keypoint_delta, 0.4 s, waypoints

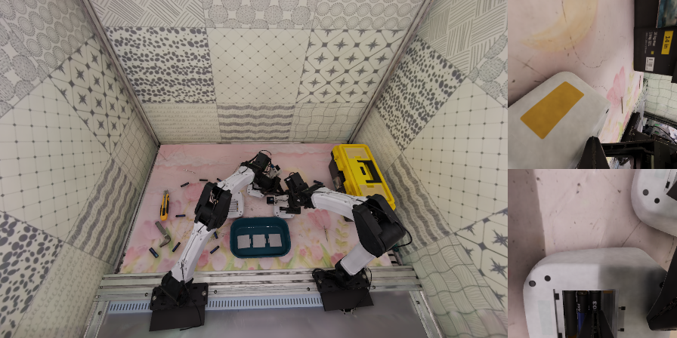R 164 855 444, -23 92 31, 2 -32 95, 5. L 152 838 493, 79 58 -20, 54 -81 -22, 0. Camera 902, 2 80 61, 100 -2 0

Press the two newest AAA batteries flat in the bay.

R501501498506501500505504492 L497507501497506500496506499
